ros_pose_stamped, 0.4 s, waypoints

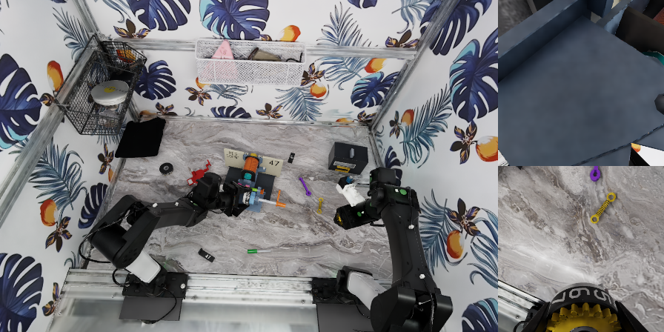R 193 -294 165, 20 23 -95, 37 -92 -14, 57. L 287 19 102, 38 -80 -47, 66 -12 74, 57. Camera -144 17 936, 56 0 -83, 3 -100 2
right_pose: {position: {x: 0.1932, y: -0.2941, z: 0.1654}, orientation: {x: -0.972, y: -0.178, z: -0.122, w: 0.094}}
right_gripper: {position: 0.0566}
left_pose: {position: {x: 0.2874, y: 0.0194, z: 0.1019}, orientation: {x: 0.749, y: 0.416, z: -0.034, w: 0.515}}
left_gripper: {position: 0.0569}

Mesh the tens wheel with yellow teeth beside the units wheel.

right_pose: {position: {x: 0.2009, y: -0.2945, z: 0.1736}, orientation: {x: -0.970, y: -0.176, z: -0.143, w: 0.090}}
right_gripper: {position: 0.0416}
left_pose: {position: {x: 0.2880, y: 0.0186, z: 0.1027}, orientation: {x: 0.746, y: 0.402, z: -0.016, w: 0.530}}
left_gripper: {position: 0.0524}
